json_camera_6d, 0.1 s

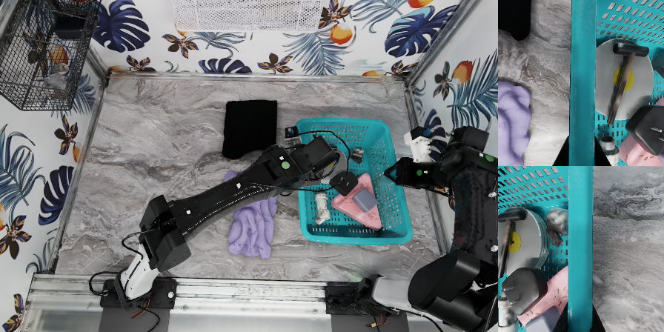R 377 20 770, -31 1 95, 94 18 31, 13. L 141 19 779, 29 0 96, 95 -15 -29, 13. Camera 871, -1 -41 -91
{"right": {"position": [0.377, 0.020, 0.770], "rotation": [0.166, -0.984, 0.069, 0.935, 0.179, 0.306], "gripper": 0.013}, "left": {"position": [0.141, 0.019, 0.779], "rotation": [-0.141, -0.989, 0.041, 0.945, -0.146, -0.291], "gripper": 0.013}}

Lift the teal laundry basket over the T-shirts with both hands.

{"right": {"position": [0.366, 0.005, 0.736], "rotation": [0.185, -0.983, 0.017, 0.932, 0.181, 0.314], "gripper": 0.009}, "left": {"position": [0.130, 0.000, 0.744], "rotation": [-0.136, -0.991, 0.012, 0.936, -0.132, -0.326], "gripper": 0.009}}
